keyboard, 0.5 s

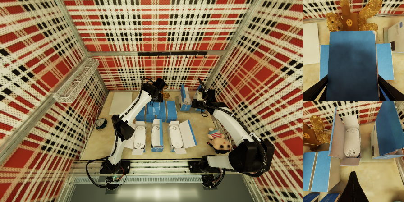R 342 592 460, -4 74 68, 99 14 -9, 0. L 21 565 479, 5 87 49, 100 -2 -7, 81. Camera 799, 0 77 63, 100 1 0

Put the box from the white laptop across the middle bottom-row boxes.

L> d5 f19 s3 k1 x5
